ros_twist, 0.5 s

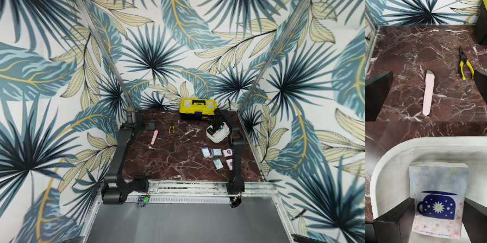R 436 -235 50, -9 13 -99, 67 -73 -16, 43. L 354 302 285, 76 -2 -64, -1 -100 2, 86. Camera -95 40 891, 61 0 -79, 2 -100 1

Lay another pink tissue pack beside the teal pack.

right_twist: {linear: {x: 0.001, y: 0.000, z: 0.049}, angular: {x: 0.02, y: -0.03, z: 0.01}}
right_gripper: {position: 0.042}
left_twist: {linear: {x: 0.000, y: 0.000, z: 0.000}, angular: {x: 0.00, y: 0.00, z: 0.00}}
left_gripper: {position: 0.086}
